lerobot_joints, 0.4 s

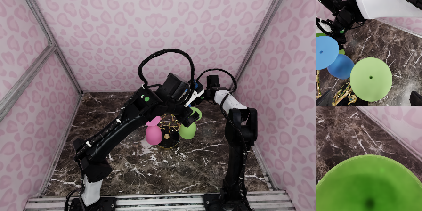R joints 0 126 105 -31 -34 -37, 557 -204 136, 50 57 -65, 76 -65 0, 79. L joints -56 113 134 -62 3 5, 285 -125 358, 38 -65 -66, -87 -48 -2, 93. Camera -102 16 858, 64 -2 -77, -3 -100 0
{"right_j1.pos": 0.0, "right_j2.pos": 126.2, "right_j3.pos": 104.5, "right_j4.pos": -30.8, "right_j5.pos": -34.4, "right_j6.pos": -36.8, "right_grip.pos": 84, "left_j1.pos": -55.6, "left_j2.pos": 113.0, "left_j3.pos": 134.5, "left_j4.pos": -62.4, "left_j5.pos": 2.8, "left_j6.pos": 5.0, "left_grip.pos": 99}

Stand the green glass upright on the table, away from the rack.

{"right_j1.pos": 0.0, "right_j2.pos": 126.3, "right_j3.pos": 104.1, "right_j4.pos": -31.2, "right_j5.pos": -35.4, "right_j6.pos": -37.3, "right_grip.pos": 69, "left_j1.pos": -55.6, "left_j2.pos": 113.0, "left_j3.pos": 134.3, "left_j4.pos": -62.4, "left_j5.pos": 2.8, "left_j6.pos": 5.0, "left_grip.pos": 100}
